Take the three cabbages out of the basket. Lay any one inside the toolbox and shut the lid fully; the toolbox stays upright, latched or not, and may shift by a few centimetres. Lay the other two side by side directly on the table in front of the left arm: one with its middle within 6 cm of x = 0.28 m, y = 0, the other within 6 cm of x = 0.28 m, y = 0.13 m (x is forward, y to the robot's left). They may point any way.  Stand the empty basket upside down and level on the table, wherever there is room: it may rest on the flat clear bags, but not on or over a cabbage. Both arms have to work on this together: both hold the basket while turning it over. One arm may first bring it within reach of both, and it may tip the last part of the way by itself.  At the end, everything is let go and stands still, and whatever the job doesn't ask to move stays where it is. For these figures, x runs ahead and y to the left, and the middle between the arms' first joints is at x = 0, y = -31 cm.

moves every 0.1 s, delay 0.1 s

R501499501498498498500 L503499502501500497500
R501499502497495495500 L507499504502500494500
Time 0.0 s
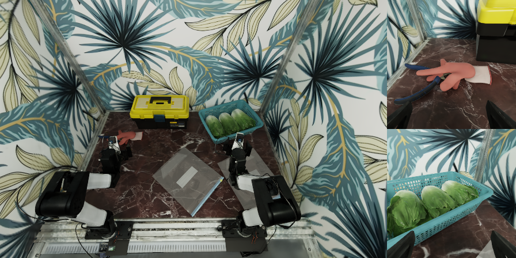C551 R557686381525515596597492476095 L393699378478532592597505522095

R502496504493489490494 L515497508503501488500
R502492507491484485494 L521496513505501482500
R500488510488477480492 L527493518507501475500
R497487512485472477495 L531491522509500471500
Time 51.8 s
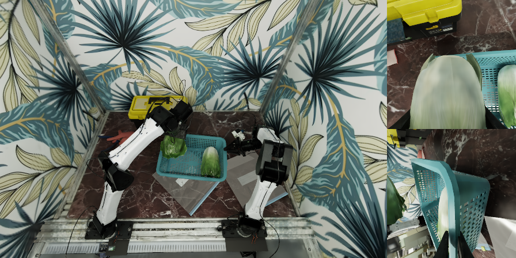C551 R539695369414551508551586495013 L475665377500588548598508484069

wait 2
L488500497499499500490
L478500494
L454502488497497500490
L435494485498496498490
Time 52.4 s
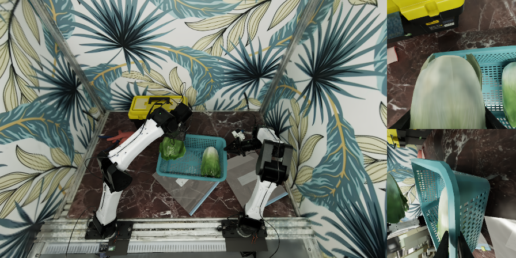C551 R539695369414551508551586495013 L467670373495590542598512485069

L422488484500495495490
L421487484501496494490
L425493483500498495490
L428500483498499496490
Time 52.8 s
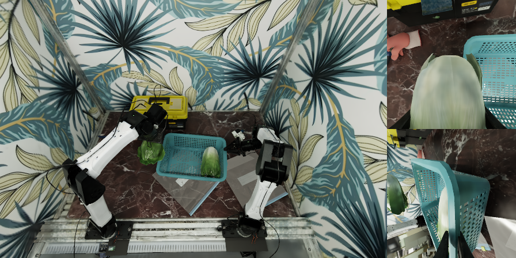C551 R539695369414551508551586495013 L438667368493591541599510494068

L428505482497500497490
L428506480497500497490
L429506480497501497490
L431507480497502497490
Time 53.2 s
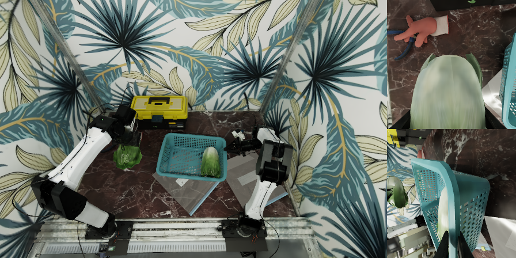C551 R539695369414551508551586495013 L414669363491593536600510500068

L434518484498503497490
L437529486498504497490
L441539490499506497490
L443541495500506497490
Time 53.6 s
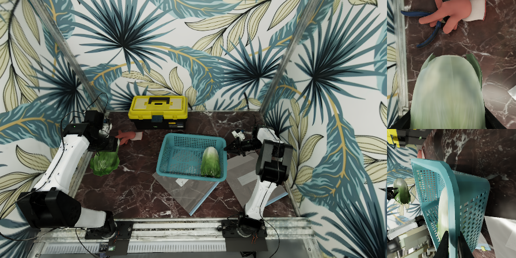C551 R539695369414551508551586495013 L389678356489595529599510506068

L451543500503507498490
L458546504504507498490
L473552507504508498490
L483554509504507498490
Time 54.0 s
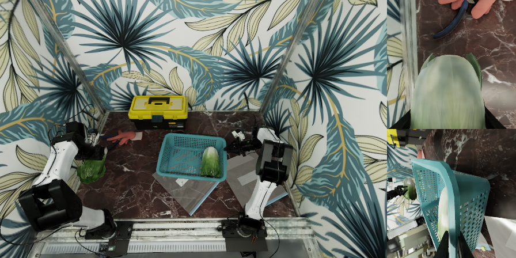C551 R539695369414551508551586495013 L371695353489596526599510505068

L493547510505506498490
L497540511506505498490
L499528510507503498490
L500521508506502498490
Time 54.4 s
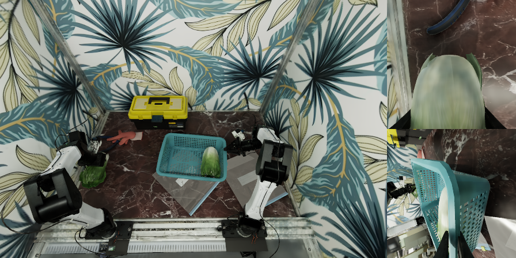C551 R539695369414551508551586495013 L370707354490596527600510501068

L502512506505501498490
L503508505504501497490
L504506502503501497523
L505506500502501496523
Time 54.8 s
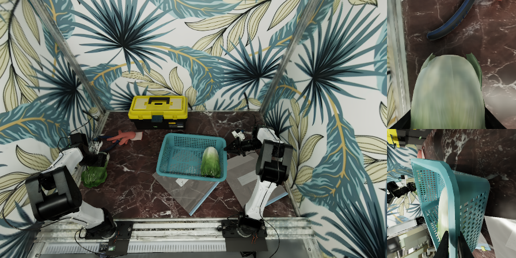C551 R539695369414551508551586495013 L368708357489594531599511501081

L506506498501501496520
L506507497500501496505
L506506496500501496500
L504504497500500497500
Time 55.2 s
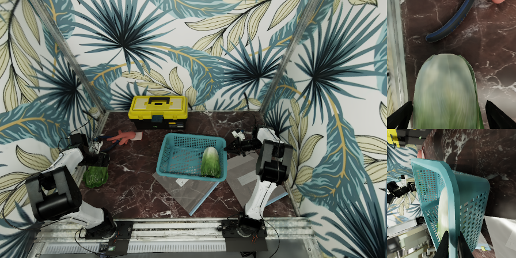C551 R539695369414551508551586495013 L369709356491594532600509501093

L502502498
hold
hold
hold
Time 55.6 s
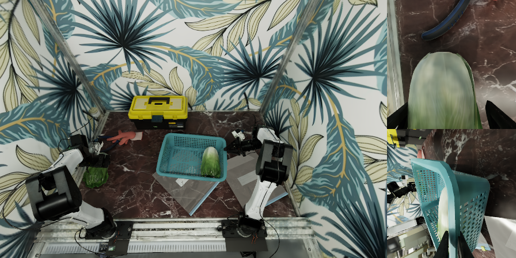C551 R539695369414551508551586495013 L370710356492595532600508501093

hold
L501494498
L502488497
L503473495
L504458494
L508439497
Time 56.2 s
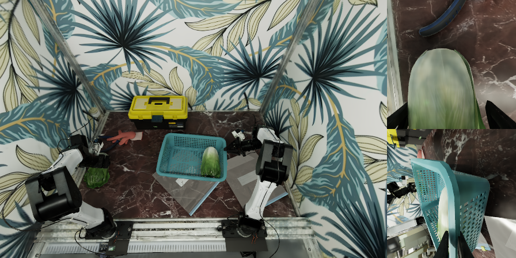C551 R539695369414551508551586495013 L371707354494595530600507500093

L513429498
L526429498
L538434497498500499500
L552448495496499497500
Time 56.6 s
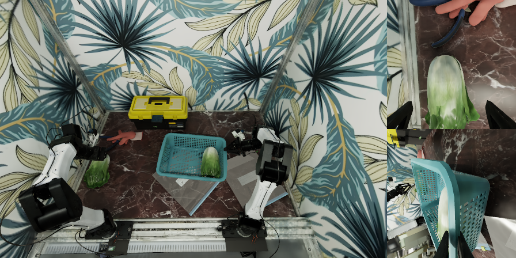C551 R539695369414551508551586495013 L377685357494593535600507498093

L559459493495497496500
L568475491495496495500
L572484492496495494500
L574489494497494494500
